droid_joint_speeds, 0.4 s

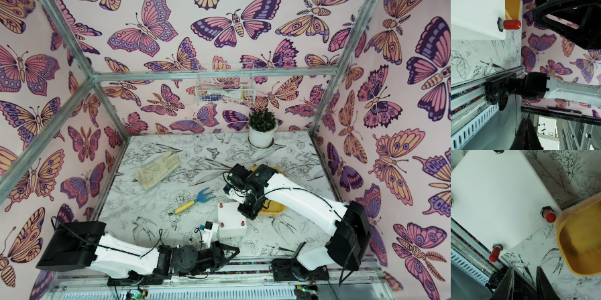R joints 47 82 70 -75 0 -8, 169 -124 156, 2 4 -100, 81 -58 -1, 25. L joints -91 77 18 46 -15 -93, 37 -65 152, 25 -94 -23, 5 -22 97, 0. Camera -134 -38 874, 65 0 -76, -2 -100 -2

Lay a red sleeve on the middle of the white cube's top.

[-0.65, -0.02, -0.17, 0.22, -0.17, -0.83, 0.72, 0.00, 0.00, 0.00, 0.00, 0.00, 0.00, 1.00]
